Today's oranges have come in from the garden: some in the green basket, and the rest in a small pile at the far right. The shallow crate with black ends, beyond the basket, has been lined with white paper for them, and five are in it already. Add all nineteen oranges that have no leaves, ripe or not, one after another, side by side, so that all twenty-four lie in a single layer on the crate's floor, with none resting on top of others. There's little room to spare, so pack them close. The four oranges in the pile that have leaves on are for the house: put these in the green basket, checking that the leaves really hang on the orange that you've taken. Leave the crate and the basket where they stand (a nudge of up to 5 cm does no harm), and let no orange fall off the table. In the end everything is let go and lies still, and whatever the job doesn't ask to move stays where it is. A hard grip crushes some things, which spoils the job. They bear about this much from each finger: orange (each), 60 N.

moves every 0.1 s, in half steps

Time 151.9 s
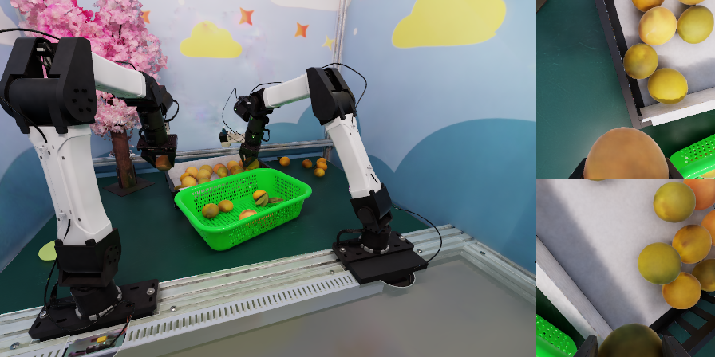C523 R478578469474592530509471595043 L418567431490593535598503520047

R424466495512492519500 L505468509515502494500
R423468493512492519500 L505468509515502494500
R421468494512492519500 L504472507513502496500
R427464498512492521500 L504478507512502497500
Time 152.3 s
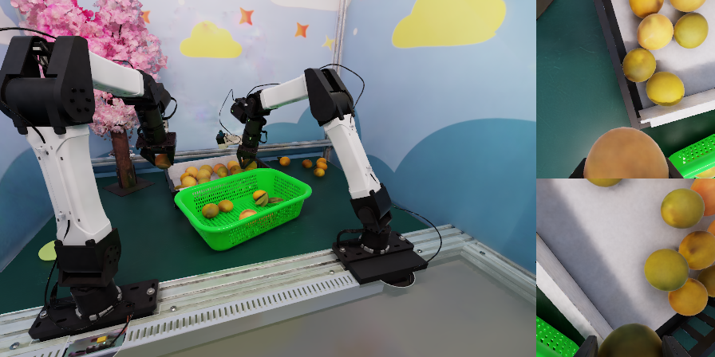C523 R476580467474592530508471595043 L418566431491592538598502520047

R430460502512492521500 L506480505510502497500
R433456507514492521500 L506478505510502497500
R435456506514492521500 L506478505510500497500
R435456506512492521500 L504480505508500498500
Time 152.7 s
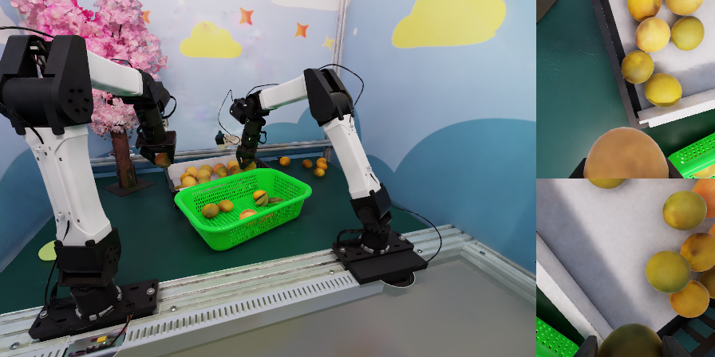C523 R475579467474592530508471595043 L418564431492591540598501519047

R435456504512492521500 L503488503506500498500
R441460505512494519500 L503496503
R457474502509496516500
R478488502503498510500
